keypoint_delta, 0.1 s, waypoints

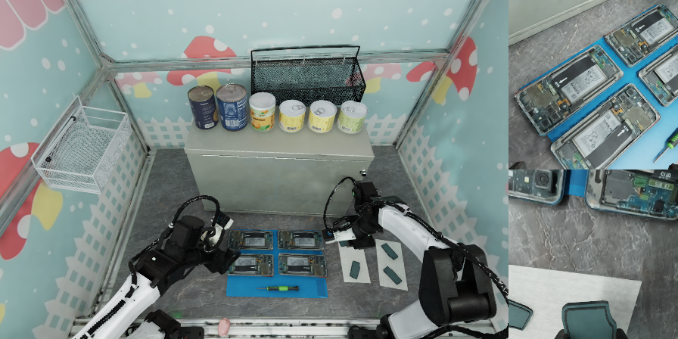R 288 841 367, -14 99 6, -13 -8 99, 26. L -100 747 311, 54 71 45, 74 -15 -66, 77. Camera 908, -2 78 62, 100 3 0

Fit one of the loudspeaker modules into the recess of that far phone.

R481483483435484518430473506 L498510516535454462557490484
